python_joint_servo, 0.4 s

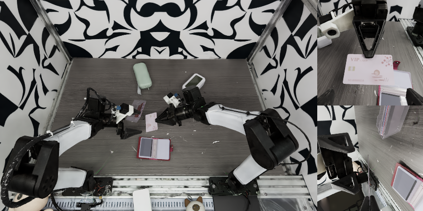R joints 31 96 50 0 -55 53, 252 12 135, -9 91 -41, -1 -41 -91, 0. L joints -10 79 31 3 65 41, 241 98 138, 9 -95 -30, -99 -11 5, 90. Camera -93 18 839, 51 -1 -86, 0 -100 1
right.servo_j([0.541, 1.677, 0.880, -0.008, -0.965, 0.917])
right.gripper.move(0.000)
left.servo_j([-0.168, 1.381, 0.543, 0.060, 1.141, 0.722])
left.gripper.move(0.090)

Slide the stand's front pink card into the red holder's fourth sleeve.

right.servo_j([0.536, 1.654, 0.878, -0.005, -0.993, 0.901])
left.servo_j([-0.167, 1.380, 0.528, 0.111, 1.145, 0.712])
left.gripper.move(0.091)
